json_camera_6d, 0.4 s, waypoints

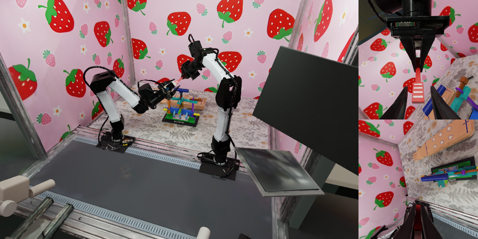R 25 -244 1279, -47 30 83, 63 78 7, 10. L -22 -204 1281, 73 -61 31, 62 78 9, 44. Camera 872, 0 -82 -58
{"right": {"position": [0.025, -0.244, 1.279], "rotation": [0.625, -0.556, 0.548, 0.626, 0.776, 0.072], "gripper": 0.010}, "left": {"position": [-0.022, -0.204, 1.281], "rotation": [0.298, -0.126, -0.946, 0.619, 0.780, 0.091], "gripper": 0.044}}

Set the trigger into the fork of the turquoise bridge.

{"right": {"position": [0.025, -0.244, 1.279], "rotation": [0.625, -0.556, 0.548, 0.627, 0.776, 0.072], "gripper": 0.000}, "left": {"position": [-0.019, -0.209, 1.280], "rotation": [0.291, -0.143, -0.946, 0.629, 0.773, 0.076], "gripper": 0.044}}
